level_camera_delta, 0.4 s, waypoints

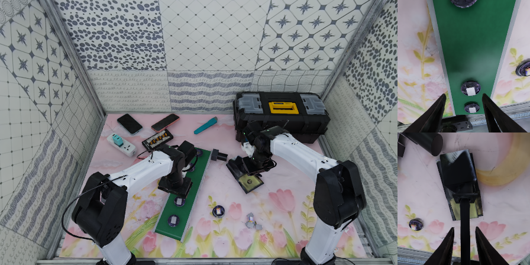R 219 787 444, -2 100 7, 95 0 31, 33. L -82 802 364, -1 100 -1, 94 0 -35, 60. Camera 887, 0 77 64, 100 0 0

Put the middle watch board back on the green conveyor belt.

R496466499500501500501 L500500500500500500499
